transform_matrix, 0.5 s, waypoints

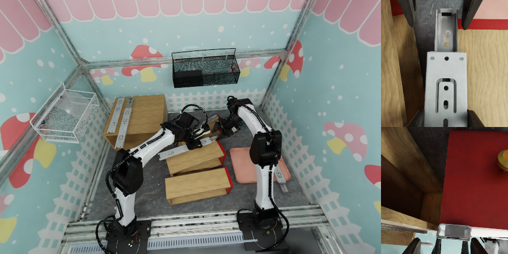R 408 -151 149, -10 62 -78, -96 -26 -9, 49. L 369 -51 141, 18 -55 -82, -96 -29 -2, 41. Camera -104 2 863, 63 -2 -77, -6 -100 -3
right matrix: 0.262 -0.960 -0.096 0.408 -0.740 -0.264 0.619 -0.151 -0.620 -0.091 -0.780 0.149; gripper: 0.049
left matrix: 0.232 -0.956 0.182 0.369 -0.782 -0.294 -0.550 -0.051 0.579 -0.015 -0.815 0.141; gripper: 0.041

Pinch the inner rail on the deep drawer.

right matrix: 0.209 -0.963 -0.170 0.395 -0.735 -0.270 0.622 -0.146 -0.645 -0.005 -0.764 0.141; gripper: 0.048
left matrix: 0.233 -0.957 0.174 0.367 -0.783 -0.291 -0.551 -0.050 0.577 -0.008 -0.816 0.140; gripper: 0.000
